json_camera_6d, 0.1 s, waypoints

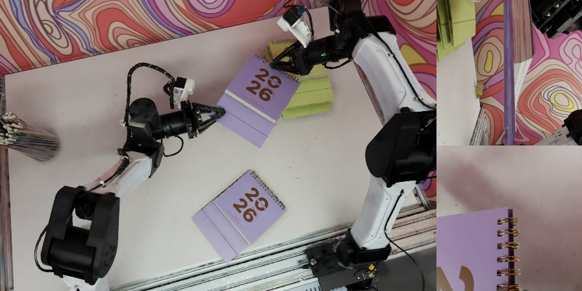R 153 -215 727, -78 6 63, 48 -59 65, 14. L 3 -80 694, 97 -24 11, 4 -27 -96, 11. Camera 790, 0 -29 -96
{"right": {"position": [0.153, -0.215, 0.727], "rotation": [-0.409, -0.802, -0.435, 0.478, -0.595, 0.647], "gripper": 0.014}, "left": {"position": [0.003, -0.080, 0.694], "rotation": [-0.258, -0.932, 0.255, 0.037, -0.274, -0.961], "gripper": 0.011}}

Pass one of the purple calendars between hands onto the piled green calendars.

{"right": {"position": [0.153, -0.215, 0.725], "rotation": [-0.409, -0.804, -0.431, 0.485, -0.592, 0.644], "gripper": 0.000}, "left": {"position": [0.003, -0.079, 0.696], "rotation": [-0.264, -0.930, 0.256, 0.036, -0.275, -0.961], "gripper": 0.009}}
